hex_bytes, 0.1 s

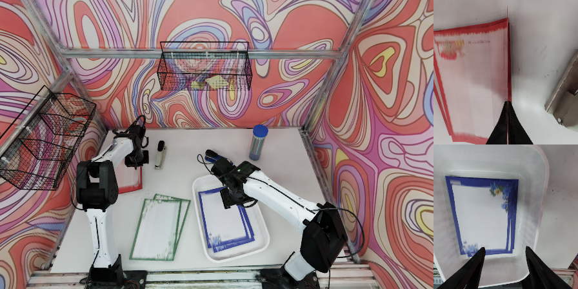R 80 752 345, 7 98 18, 96 -11 26, 66. L -372 850 573, -18 96 19, 97 14 20, 1. Camera 883, 0 77 64, 100 0 0

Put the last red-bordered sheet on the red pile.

7FD7BF88D7FA80582943F80B8067DD807815800D5A
